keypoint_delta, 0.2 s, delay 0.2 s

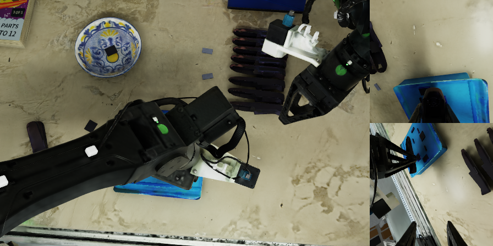R 135 721 251, -56 76 -33, 51 63 58, 39. L -22 792 203, 15 97 19, -36 23 -90, 26. Camera 860, -4 95 31, 100 4 0

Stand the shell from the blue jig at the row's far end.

R500500500502503503497497497 L518497472549466591536465534
